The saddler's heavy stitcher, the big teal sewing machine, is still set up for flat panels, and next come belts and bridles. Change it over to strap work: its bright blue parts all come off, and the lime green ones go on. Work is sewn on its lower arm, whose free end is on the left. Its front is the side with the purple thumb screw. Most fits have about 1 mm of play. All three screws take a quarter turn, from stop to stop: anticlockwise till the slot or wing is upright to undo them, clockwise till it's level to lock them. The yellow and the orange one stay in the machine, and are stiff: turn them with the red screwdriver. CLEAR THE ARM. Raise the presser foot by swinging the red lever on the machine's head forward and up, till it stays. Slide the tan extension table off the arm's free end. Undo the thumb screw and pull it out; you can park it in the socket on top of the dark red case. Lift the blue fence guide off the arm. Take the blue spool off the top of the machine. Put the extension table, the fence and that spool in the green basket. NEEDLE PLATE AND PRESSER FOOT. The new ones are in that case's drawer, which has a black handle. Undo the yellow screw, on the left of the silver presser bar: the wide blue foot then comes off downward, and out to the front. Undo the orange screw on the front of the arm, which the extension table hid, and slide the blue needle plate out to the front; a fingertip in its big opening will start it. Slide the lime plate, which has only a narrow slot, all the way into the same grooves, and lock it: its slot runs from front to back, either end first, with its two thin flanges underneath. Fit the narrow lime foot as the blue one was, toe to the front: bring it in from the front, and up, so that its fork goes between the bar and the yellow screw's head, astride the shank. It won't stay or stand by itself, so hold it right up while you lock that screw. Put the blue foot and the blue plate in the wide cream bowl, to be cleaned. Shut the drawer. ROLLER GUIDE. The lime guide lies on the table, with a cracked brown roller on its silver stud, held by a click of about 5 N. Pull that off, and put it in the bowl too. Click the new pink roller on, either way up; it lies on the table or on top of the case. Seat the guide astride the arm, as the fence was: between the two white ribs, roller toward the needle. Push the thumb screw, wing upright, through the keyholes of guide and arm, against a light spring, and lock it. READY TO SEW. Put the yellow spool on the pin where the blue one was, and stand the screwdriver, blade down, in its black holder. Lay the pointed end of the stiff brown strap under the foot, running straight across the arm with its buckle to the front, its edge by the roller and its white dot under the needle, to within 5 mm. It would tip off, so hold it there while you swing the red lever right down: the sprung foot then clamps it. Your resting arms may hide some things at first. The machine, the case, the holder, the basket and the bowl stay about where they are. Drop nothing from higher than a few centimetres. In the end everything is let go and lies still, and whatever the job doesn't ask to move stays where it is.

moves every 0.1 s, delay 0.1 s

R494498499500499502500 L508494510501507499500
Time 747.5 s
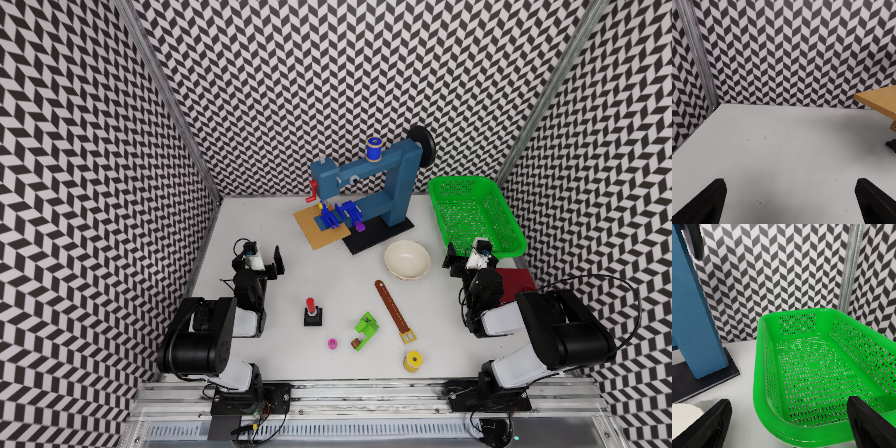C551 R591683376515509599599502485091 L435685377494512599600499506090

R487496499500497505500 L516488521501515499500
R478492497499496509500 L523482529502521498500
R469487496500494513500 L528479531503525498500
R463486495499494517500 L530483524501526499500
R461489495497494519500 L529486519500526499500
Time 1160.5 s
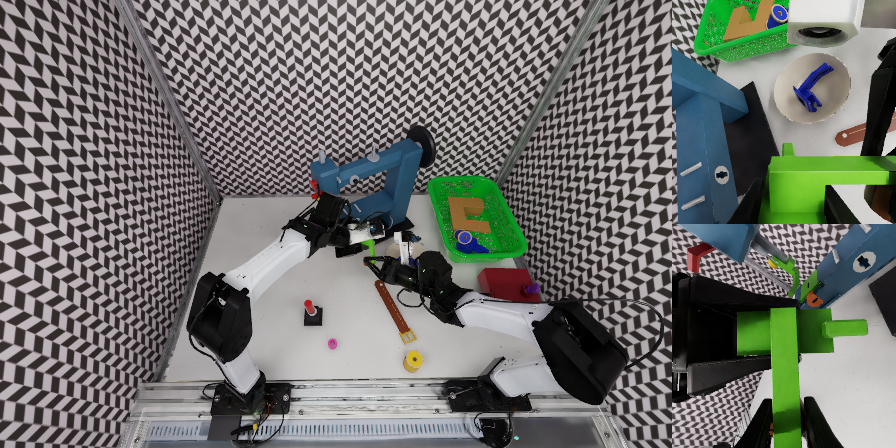C551 R513673357419521555546581536025 L514670371566567533507538408036

R489522486493494496490 L506494500502501497490
R491522486493494496490 L504495501
R494518488494495496490 L500496504
R498513492495497497490 L496501503
R501510495496499497490 L494505499498499503490
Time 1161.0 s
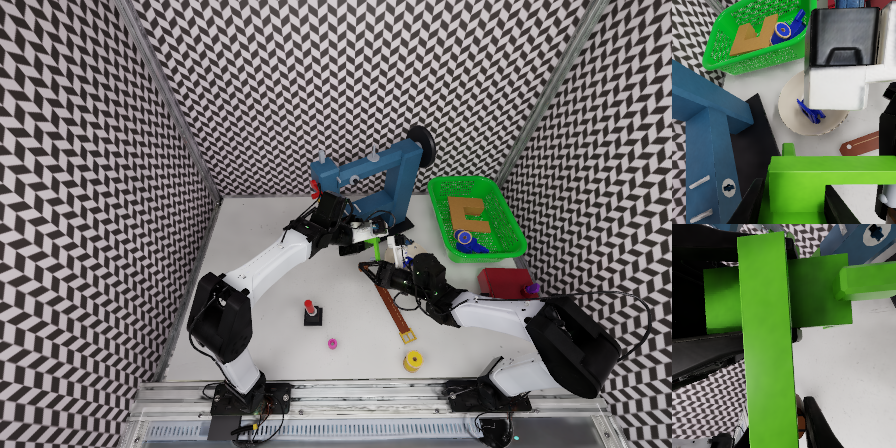C551 R510676354417524550546582536025 L518667372570563534506542409036

R501510496497499497490 L494507498497499503490
R501509496497499498490 L495506498497499503490
R501507497498499498490 L495506498497499503490
R501506497 L496505499498499503490
R501505498 L497503500
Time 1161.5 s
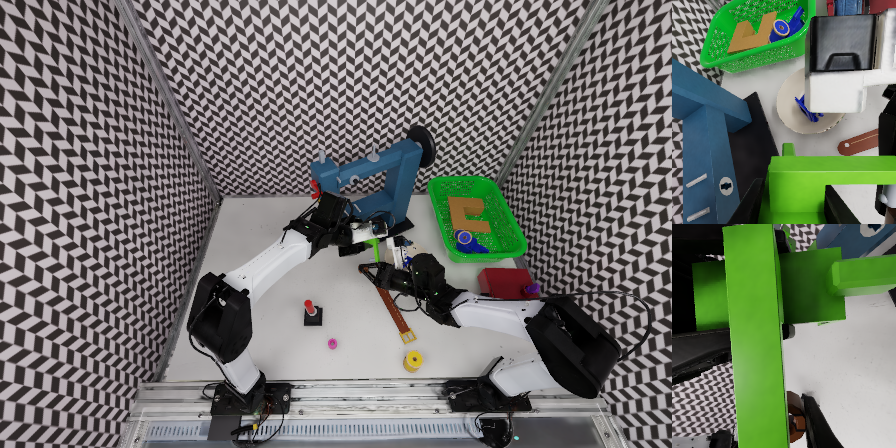C551 R510678354417527549547582534025 L517669371569565533506540408036

R501503499 L498501501
R501502499
L500498502
L501498502
L502498501
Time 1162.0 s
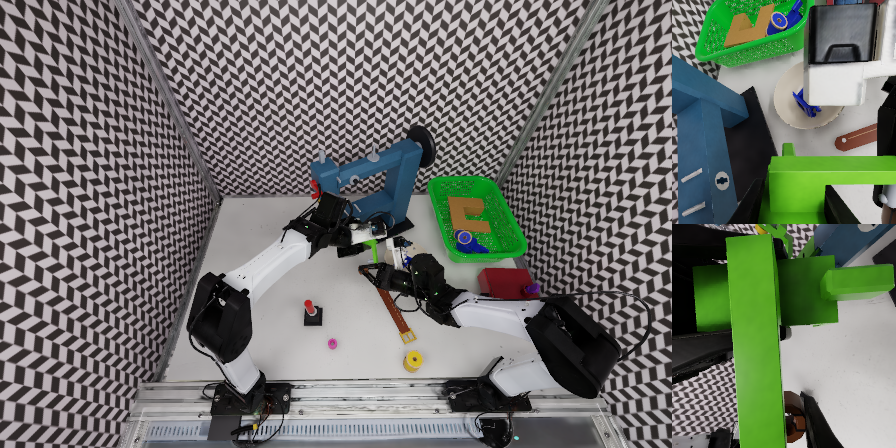C551 R510678354417528548547582534025 L516669371568566533506539408036

hold
hold
hold
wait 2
R505498498
R510497496
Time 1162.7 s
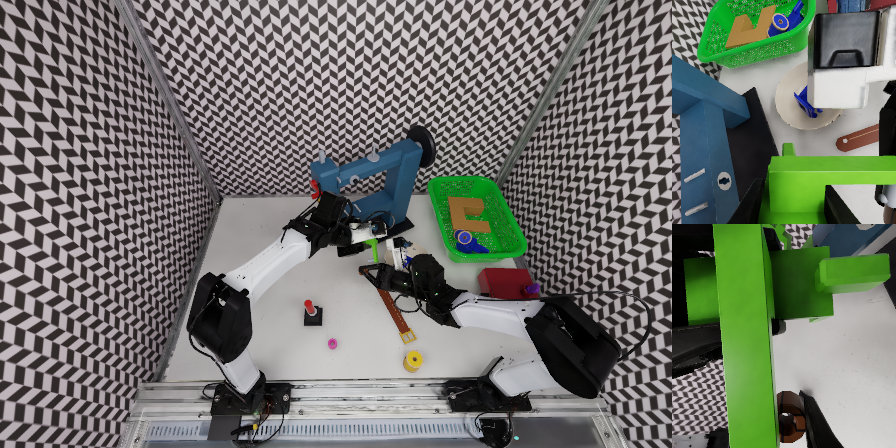C551 R510679353417528548547581534025 L516669371568566533506539408036

R520493490
R525488486
R530493490500500495490
R530502495498498489490
R528515503495496481490
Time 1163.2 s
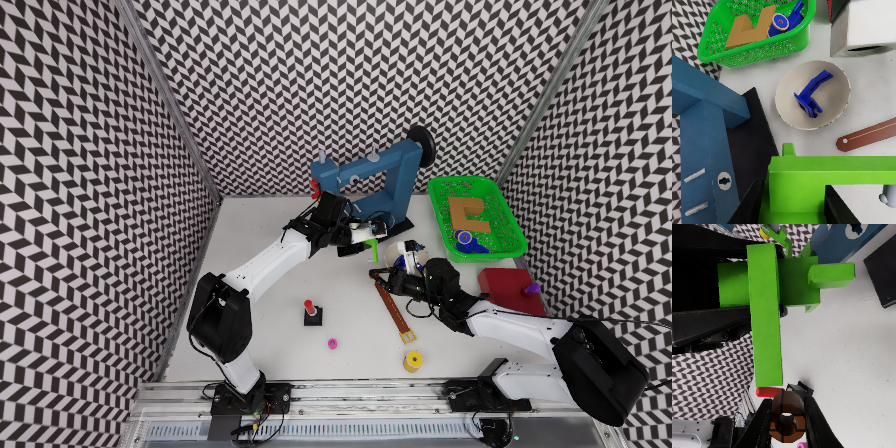C551 R519676349418530549549580535025 L516669371568566533506539408036

R525522507493493476490
R521520512493491475490
R520522513493490474490
R522528512491490472490
R523528510491490472490
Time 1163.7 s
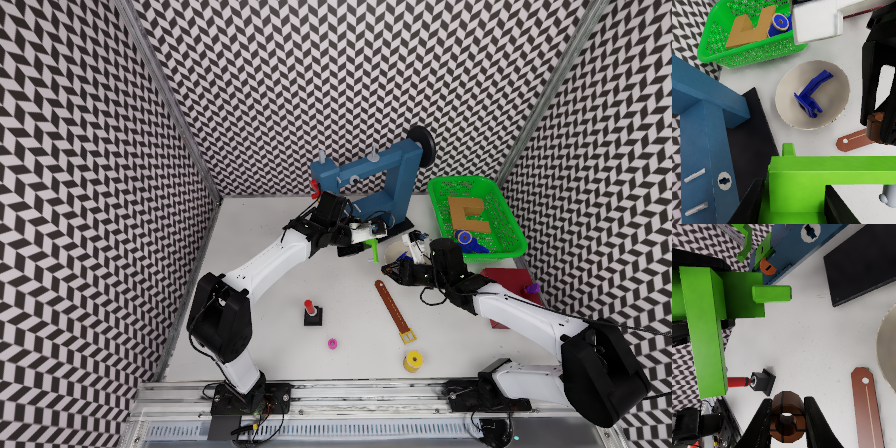C551 R528683356428556541569564534025 L516669371568566533506539408036

R525525511491490472490
R527523512491491472490
R530522513491491471490
R532521513491491471490
R533522512491492471490
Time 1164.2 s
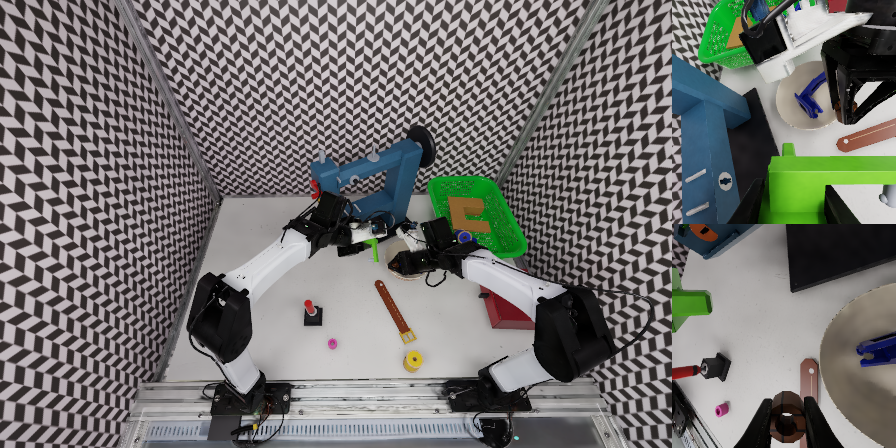C551 R536690364446579528582543538025 L516668371568565533507539408036

R534522512490492471490
R532523510490492472490
R529522508491493476490
R525519504493495480490
R519517500494497486490
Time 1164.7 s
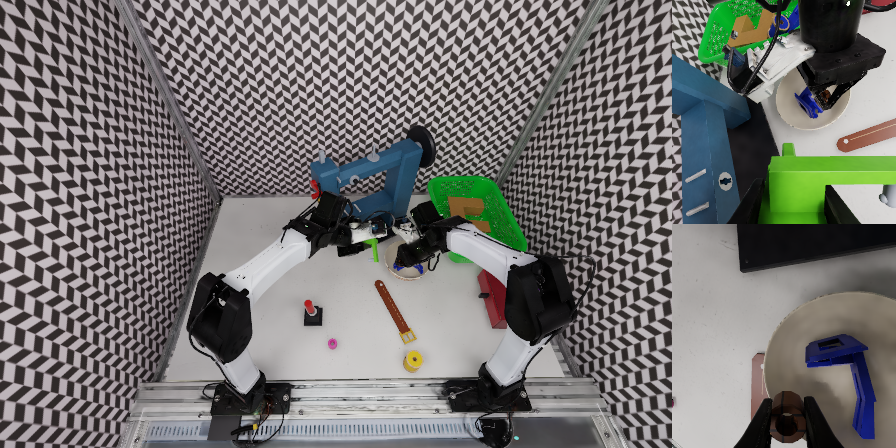C551 R543698370469594516587521544025 L516668371568565533507539408036

R514515500496499491490
R510513500497500494490
R508512501498501496490
R507512501498501497490
R507514500498502497490
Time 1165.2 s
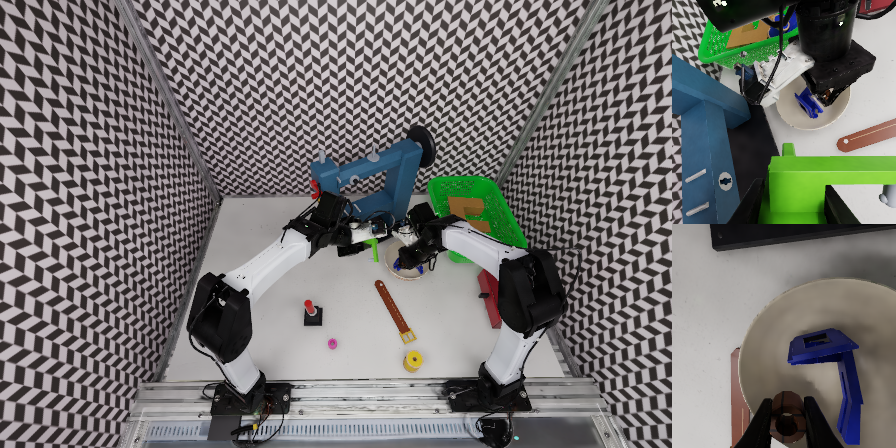C551 R545701370474595515587516546025 L516668371568565533507539408036

R507516499497502497490
R507516499497502497490
R506512499497502497490
R506509499497502497490
R506507499497502498490
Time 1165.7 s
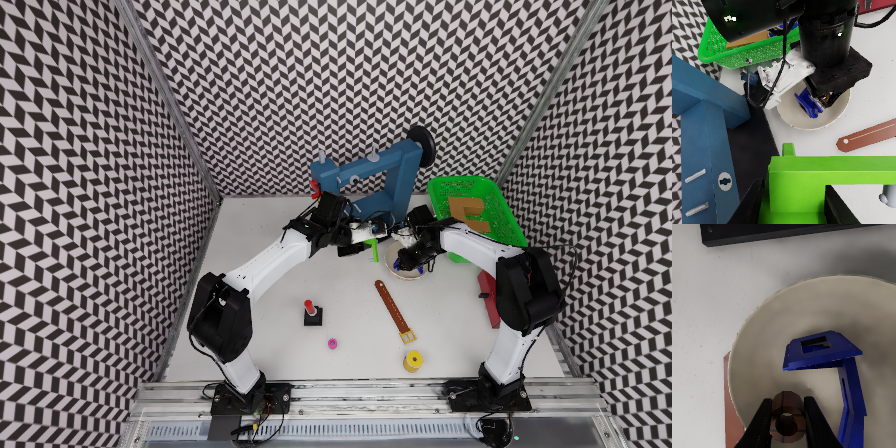C551 R546704370475596515587515546025 L516669371568566533507539408036

R506507498497502498490
R506507498497502498490
R505506498497501498490
R504504498
R503502498
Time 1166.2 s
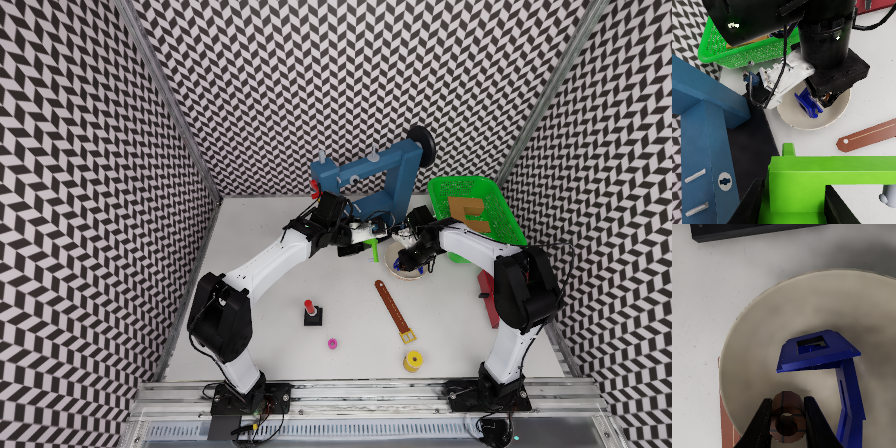C551 R547706370477596513588515545025 L516669371568566533507539408036

R502499499
R500498500
R500498500
R499498501
R499498502
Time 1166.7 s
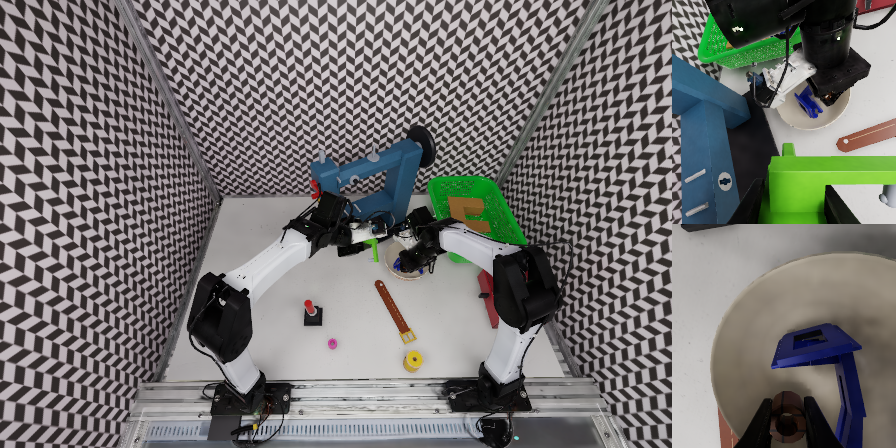C551 R548707370478597511588515545025 L516669371568566533507539408036

R499497502
R499498502
R499498502
R499499501
hold
R499503501
R499506501
R499509501
R499511501
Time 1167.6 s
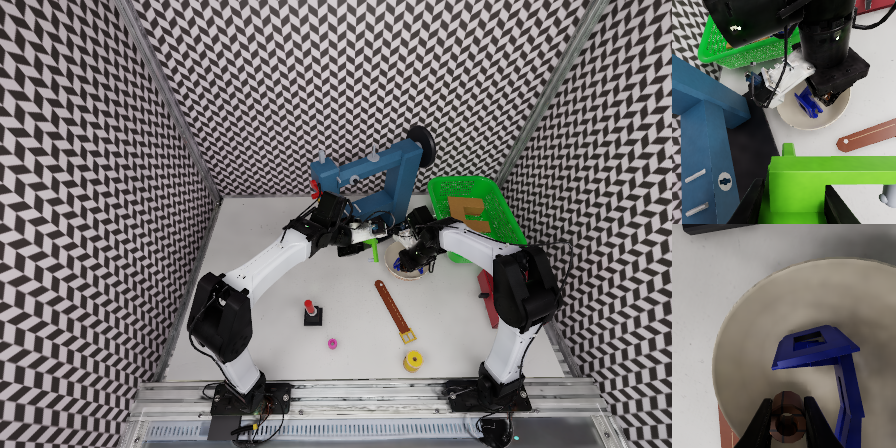C551 R547706370478597512588515545025 L516669371568566533507539408036

R499513499
R500515498
R500515496
R500513496
R500509496
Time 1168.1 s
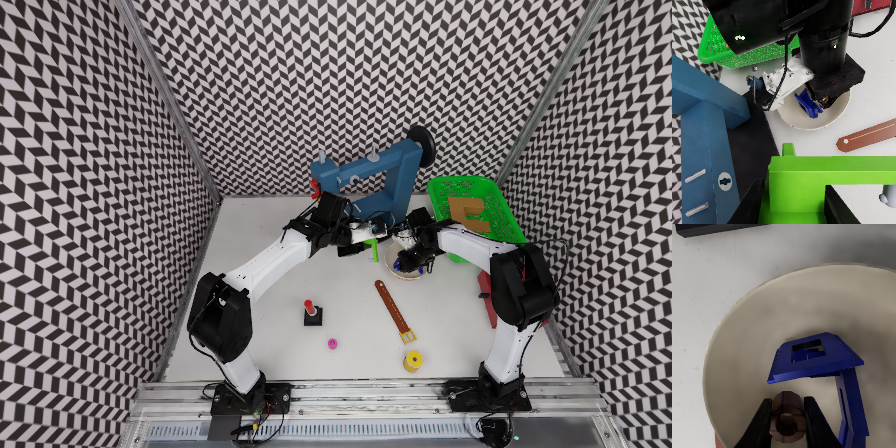C551 R547709371477597513588515545025 L516669371568566533506539408036

R500508496
R501507495
R501507495
R501506496
R500503498
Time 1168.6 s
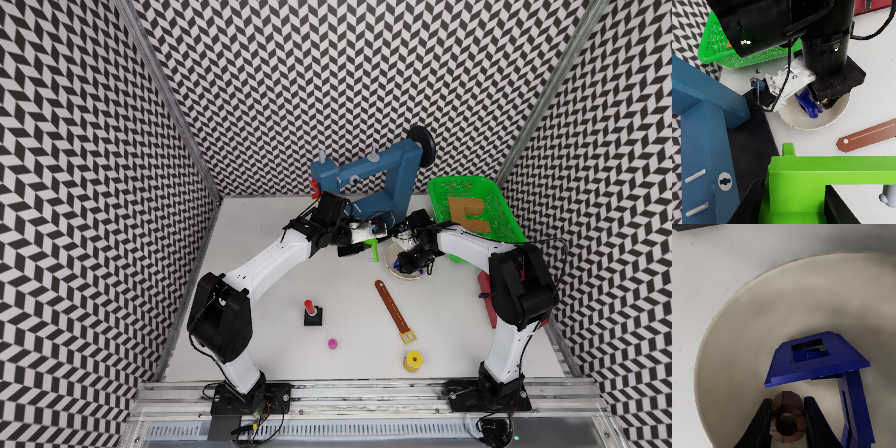C551 R547710370477597512588515545025 L516669371568566533506539408036

R500502499
hold
hold
hold
hold
